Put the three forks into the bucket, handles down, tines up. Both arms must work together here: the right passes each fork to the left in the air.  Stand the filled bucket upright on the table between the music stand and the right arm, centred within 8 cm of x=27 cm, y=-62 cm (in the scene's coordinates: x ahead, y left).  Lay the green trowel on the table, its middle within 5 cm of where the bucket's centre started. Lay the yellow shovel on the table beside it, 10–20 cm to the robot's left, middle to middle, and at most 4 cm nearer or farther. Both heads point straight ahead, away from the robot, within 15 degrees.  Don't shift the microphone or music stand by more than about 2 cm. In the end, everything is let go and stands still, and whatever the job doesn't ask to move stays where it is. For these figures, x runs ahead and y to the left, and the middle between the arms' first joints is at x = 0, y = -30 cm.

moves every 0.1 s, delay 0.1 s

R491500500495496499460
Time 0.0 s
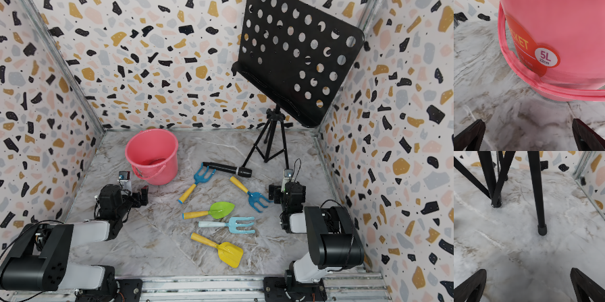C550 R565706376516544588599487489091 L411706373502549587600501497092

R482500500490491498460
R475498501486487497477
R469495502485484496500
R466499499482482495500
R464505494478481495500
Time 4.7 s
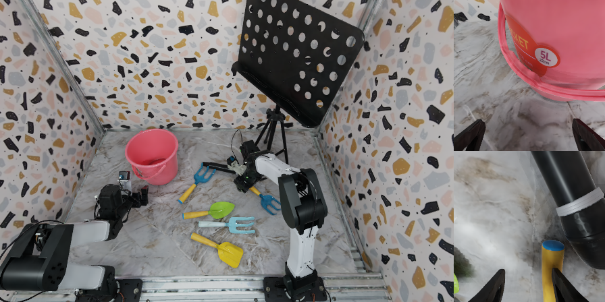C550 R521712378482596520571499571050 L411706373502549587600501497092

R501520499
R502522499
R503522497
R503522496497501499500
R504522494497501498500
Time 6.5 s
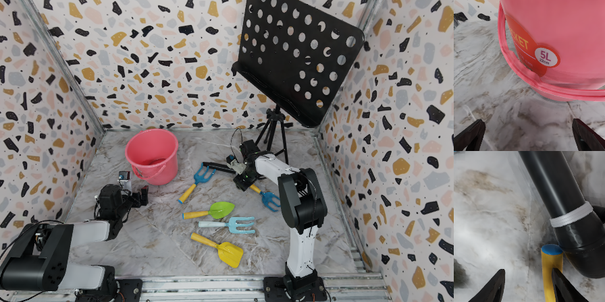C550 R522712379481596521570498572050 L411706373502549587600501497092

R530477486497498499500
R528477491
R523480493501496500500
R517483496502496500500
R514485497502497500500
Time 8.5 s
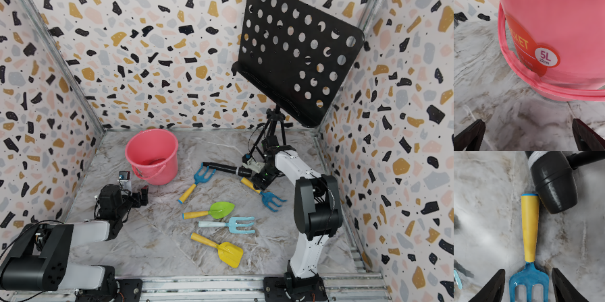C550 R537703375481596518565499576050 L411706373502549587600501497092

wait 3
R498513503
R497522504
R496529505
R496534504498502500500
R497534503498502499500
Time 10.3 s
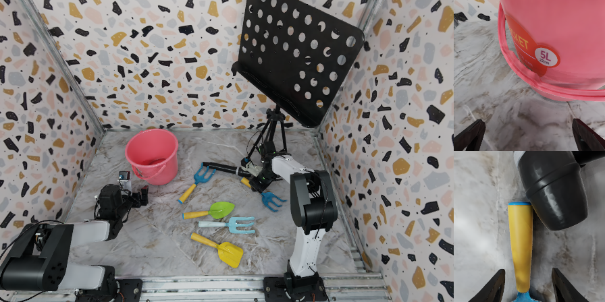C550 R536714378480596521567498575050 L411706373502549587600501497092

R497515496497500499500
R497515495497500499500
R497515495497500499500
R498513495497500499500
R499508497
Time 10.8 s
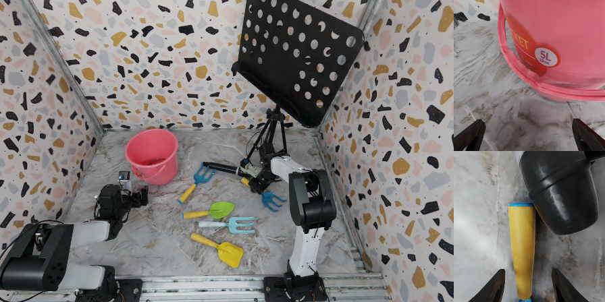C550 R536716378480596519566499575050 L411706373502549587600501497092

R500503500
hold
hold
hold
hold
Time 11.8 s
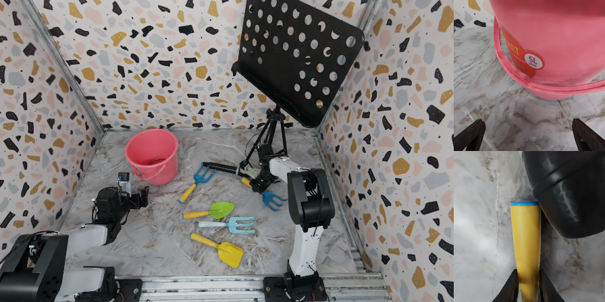C550 R535718377481596518567499575020 L415700369510543590599499489092

R500477498499501500481 L535481475505520495500
R498469497499503502490 L536482474504521496500
R495461497499506504490 L536482474504522496500
R489460496499510507490 L536482474504522496500
R484459494498513510490 L536483472503522496500
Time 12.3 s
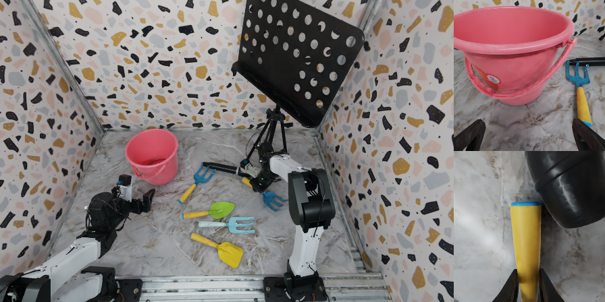C550 R535713376481597514570503571020 L427689362533532589594496466092

R478464490495516513490 L536484472503522496500
R474468488493519515490 L536483472504522496500
R472471487492521516490 L535483472504522496500
R470471487491522517490 L535481472504522496500
R470470487490523517490 L534479473505521496500
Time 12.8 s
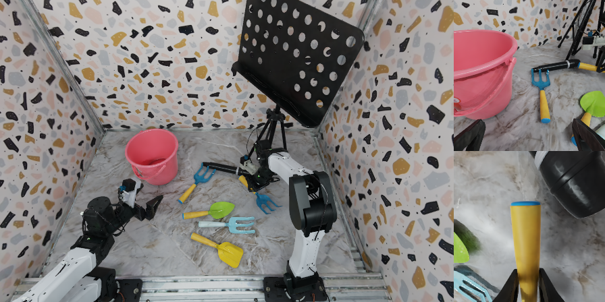C550 R528708371472596509583519553020 L440681352556524579582494444092

R470471486489523516490 L534476473506521495500
R470471486488523516490 L534472474507521495500
R471472486487523516490 L533469475507520494500
R471472486486522515490 L532466476508520494500
R471472485486522515490 L529465477508519494500
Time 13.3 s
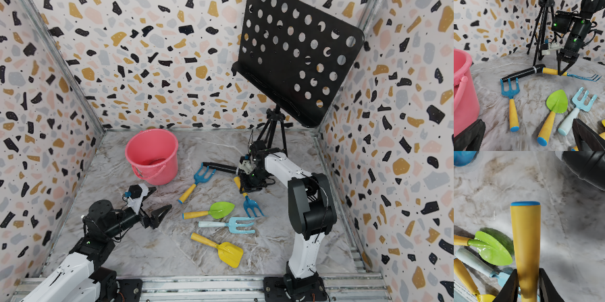C550 R519704366461592502589538524020 L452675343575517564565494425092

R471472484485521514490 L525465479509517494500
R471471485484521514490 L523466481509515494500
R471472484482521513490 L519470484508512494500
R472472484481521512490 L516472487507510495500
R472472484481520511490 L512475490506508495500
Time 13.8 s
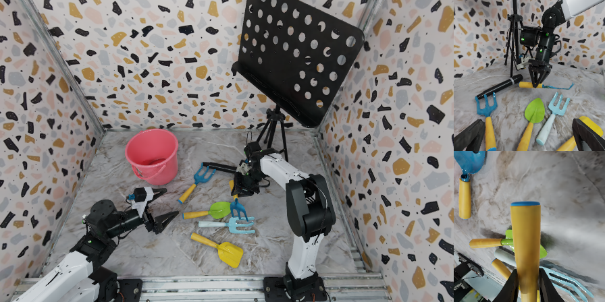C550 R510701360451587493587549491020 L461668336586510551551496414092

R472471485481519511490 L510476492506507496500
R472471486480519511490 L508478493506506496500
R471470486480519510490 L507480494505505496500
R471470486479518510490 L505482496505504497500
R471471486479518509490 L503484497504503497500
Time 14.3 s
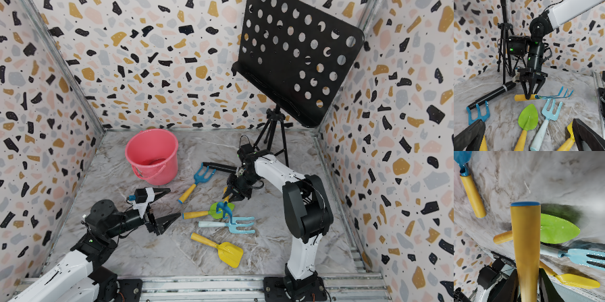C550 R502698355444581484579548462020 L463665334588507546547497412092

R472471487478517508490 L502485498504502497500
R473471487477517508490 L502485498504502497500
R472472487476516507490 L502486498504502498500
R473474486475515506490 L502488498503502498500
R473475486475514505490 L501492498
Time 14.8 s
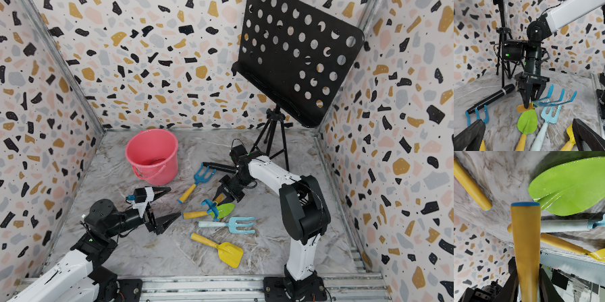C550 R492693349436572474566535433020 L464662334589504545545499411092

R474477486474514505490 L500497499
R477479487475513504490
R479480489477511504490
R483482494484508504490
R485482496487506504490
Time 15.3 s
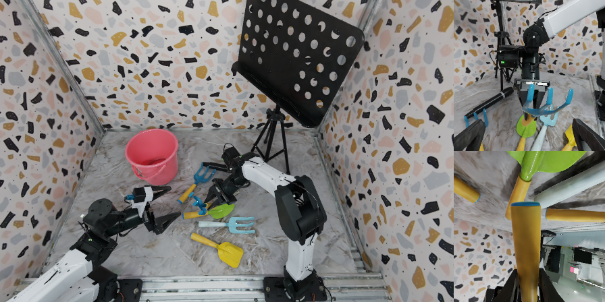C550 R485690343431564465555514418020 L464661333590503544544499410092

R486483497489505504490
R487483497490504504490
R487484496490504504490
R487484496490504504490
R489484498493503505490
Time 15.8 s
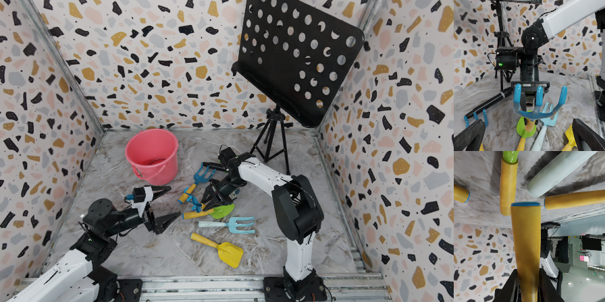C550 R482689342430560462550503413020 L464661333590503544544499410092

R490485499493503505490
R490485499494503505490
R491486499495502505490
R492486499497501505490
R494487500498500505490
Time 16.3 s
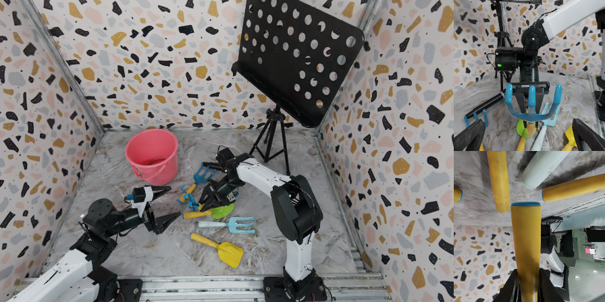C550 R480688341429558460547497412020 L464661333590503544544499410092

R495487500499500505490
R496488500499499505490
R496488501499499505490
R496489501500499504490
R498492500500500503490
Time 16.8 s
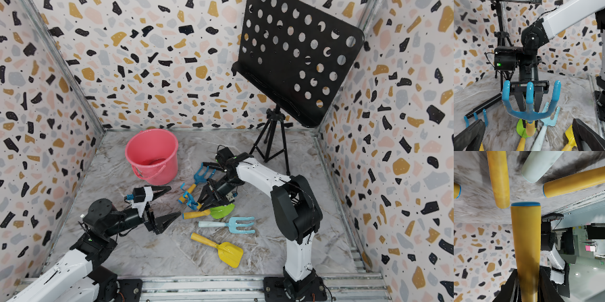C550 R479686341427555460547498412020 L464661333590503544544499410092

R500497499
R501499499
hold
hold
hold
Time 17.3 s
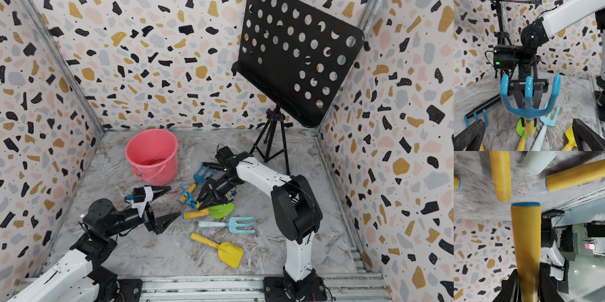C550 R479686341426554459547498412020 L464661333590503544544499410092

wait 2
L509499504
L515497507501501500500
L518496509502502500500
R500498500 L514493511504500499500
R500498500 L511490510505499498500
R500498500 L507487507507498497500
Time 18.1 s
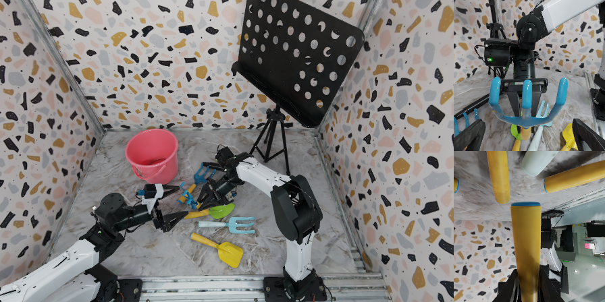C550 R479686341426554459547498412020 L470664336591507540540496409092

L506489506506498497500
L505492506505498498500
L506493506504498498500
L507493507504498499500
L506492506504498499500
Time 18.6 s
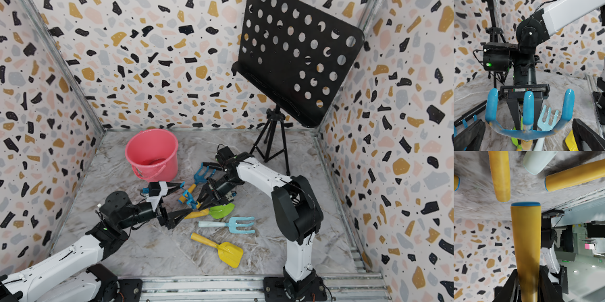C550 R479685341426554460547498412020 L474662337592505540540498408092

L504493505504498499500
L501494504504498499500
L500495503504498499500
L499495503503498499500
L499496503503498499500
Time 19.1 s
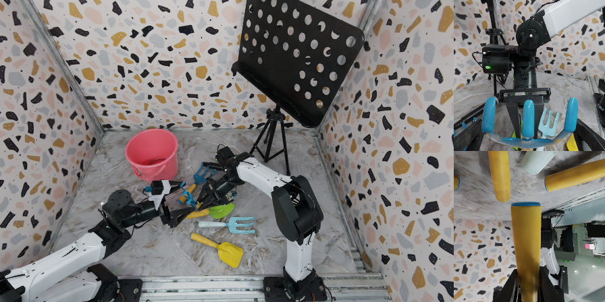C550 R479685341426554460547498412020 L475662338591505540540498409092

L499496502503499499500
L500496502503499499500
L500498501
hold
hold
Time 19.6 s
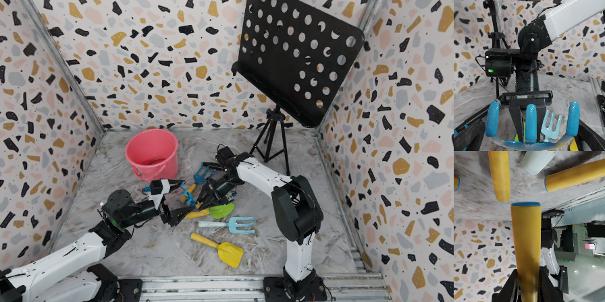C550 R479685341426554460547498412020 L475660338591503542542500409092

hold
hold
L500502499
L500502500
L500502500
L500502500
L500502500
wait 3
L500501499500500500460
L500501499500500500460
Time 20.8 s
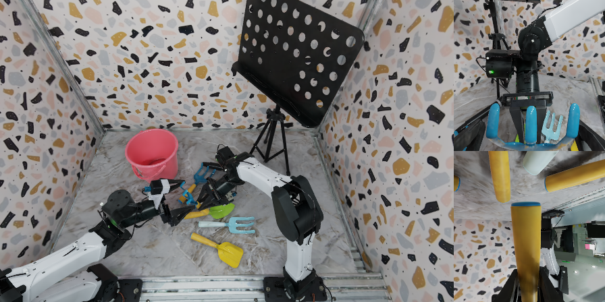C550 R479686341426554460546498411020 L475660338591503541541500409074

L499501500499500500460
L499501500499500500460
L499501500499500500460
L500501500499500500460
hold
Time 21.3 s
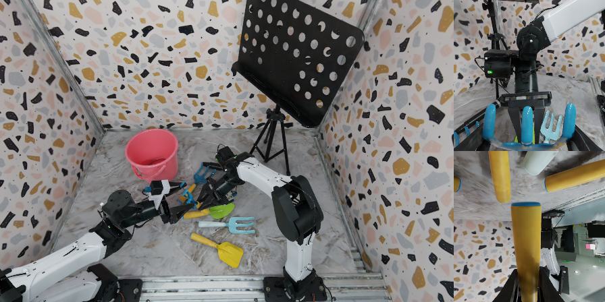C550 R479686341426554460546498411020 L475660338591503541541501409073

hold
hold
hold
R500500500500499500531
R500500500500499500531
R500500500500499500525
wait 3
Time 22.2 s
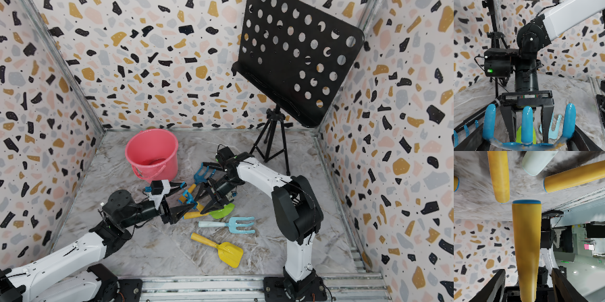C550 R479686341427555460547498412049 L475661338591503541541500409073

R499500502
hold
R507496506
R515492510501500498500
R520491515504498496500 L495491506
